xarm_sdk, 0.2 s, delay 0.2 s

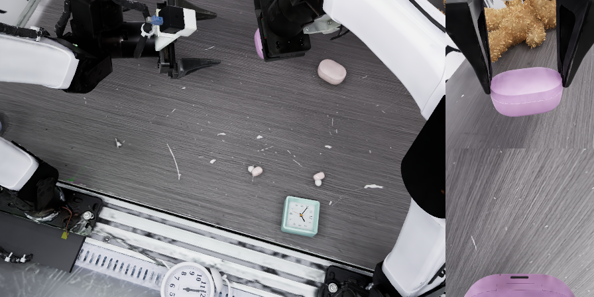R 349 -12 167, 28 25 -93, -83 -42 -37, 58. L 317 84 172, 42 -89 -17, -85 -32 -41, 78. Camera -96 -56 703, 38 11 -92, 28 -96 0
right.set_servo_cartesian([348.6, -11.5, 166.6, -158.5, 5.1, -61.0])
right.set_gripper_position(525)
left.set_servo_cartesian([317.1, 84.0, 171.5, -112.3, -63.8, -134.9])
left.set_gripper_position(700)

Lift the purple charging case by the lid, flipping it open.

right.set_servo_cartesian([365.6, -11.2, 182.6, -156.0, 6.1, -66.3])
right.set_gripper_position(480)
left.set_servo_cartesian([317.0, 83.9, 171.8, -112.2, -63.8, -135.0])
left.set_gripper_position(703)
